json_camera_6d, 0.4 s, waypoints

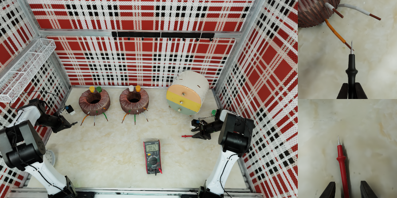R 271 209 953, -68 41 61, 9 -77 63, 34. L -456 151 897, 38 35 86, 64 57 -51, 8. Camera 887, 1 -66 -76
{"right": {"position": [0.271, 0.209, 0.953], "rotation": [-0.724, -0.483, -0.493, 0.092, -0.775, 0.625], "gripper": 0.034}, "left": {"position": [-0.456, 0.151, 0.897], "rotation": [0.670, -0.742, 0.005, 0.639, 0.573, -0.512], "gripper": 0.008}}

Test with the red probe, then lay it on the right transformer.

{"right": {"position": [0.259, 0.225, 0.965], "rotation": [-0.695, -0.530, -0.486, 0.110, -0.746, 0.656], "gripper": 0.034}, "left": {"position": [-0.457, 0.151, 0.897], "rotation": [0.670, -0.742, 0.005, 0.639, 0.574, -0.512], "gripper": 0.000}}
